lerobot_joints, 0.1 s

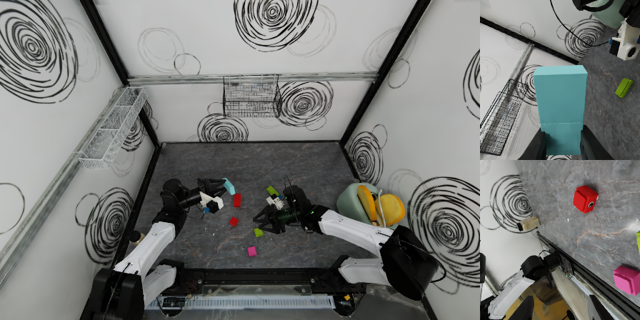R joints 38 75 36 -4 -45 72, 179 -14 133, -3 87 -49, -24 -48 -84, 49. L joints -10 60 29 27 54 67, 276 119 258, 44 -90 -5, -41 -16 -90, 31. Camera -125 55 885, 64 0 -77, -1 -100 -1
{"right_j1.pos": 38.2, "right_j2.pos": 75.1, "right_j3.pos": 35.9, "right_j4.pos": -4.2, "right_j5.pos": -44.8, "right_j6.pos": 71.5, "right_grip.pos": 53, "left_j1.pos": -9.6, "left_j2.pos": 60.1, "left_j3.pos": 28.5, "left_j4.pos": 27.2, "left_j5.pos": 53.9, "left_j6.pos": 67.1, "left_grip.pos": 33}

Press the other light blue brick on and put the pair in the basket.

{"right_j1.pos": 45.0, "right_j2.pos": 78.0, "right_j3.pos": 43.2, "right_j4.pos": -20.7, "right_j5.pos": -33.0, "right_j6.pos": 68.1, "right_grip.pos": 55, "left_j1.pos": -6.9, "left_j2.pos": 50.7, "left_j3.pos": 32.8, "left_j4.pos": 10.0, "left_j5.pos": 47.0, "left_j6.pos": 59.0, "left_grip.pos": 0}
